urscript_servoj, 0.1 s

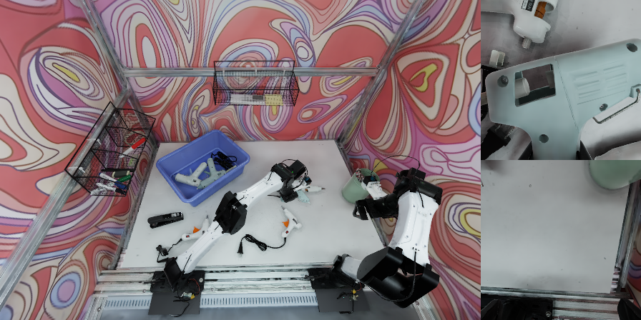R joints -37 71 72 -84 -8 -42, 181 -412 196, 20 2 -98, 8 -100 0, 93. L joints -53 153 149 -67 7 18, 334 -171 48, 10 -31 -94, -95 -32 0, 30. Camera -120 65 886, 63 -1 -77, -2 -100 0
servoj([-0.6495, 1.2305, 1.2640, -1.4591, -0.1379, -0.7270]) # right
rq_move(0) # right
servoj([-0.9304, 2.6738, 2.6027, -1.1740, 0.1160, 0.3120]) # left
rq_move(173) # left

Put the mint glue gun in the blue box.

servoj([-0.9291, 2.5183, 2.5178, -1.1396, 0.1196, 0.3106]) # left
rq_move(255) # left
